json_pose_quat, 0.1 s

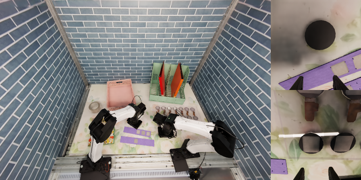R 123 -181 50, -2 -1 -100, -11 -99 1, 36. L 224 24 38, -5 -3 -100, -68 -73 6, 44. Camera -139 68 891, 66 -8 -75, -11 -99 1
{"right": {"position": [0.123, -0.181, 0.050], "rotation": [0.006, 0.998, -0.055, -0.009], "gripper": 0.036}, "left": {"position": [0.224, 0.024, 0.038], "rotation": [0.024, 0.929, -0.369, -0.017], "gripper": 0.044}}

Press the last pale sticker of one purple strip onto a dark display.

{"right": {"position": [0.128, -0.133, 0.055], "rotation": [-0.002, 0.996, -0.090, 0.000]}, "left": {"position": [0.201, 0.055, 0.044], "rotation": [0.078, 0.936, -0.345, 0.001], "gripper": 0.036}}
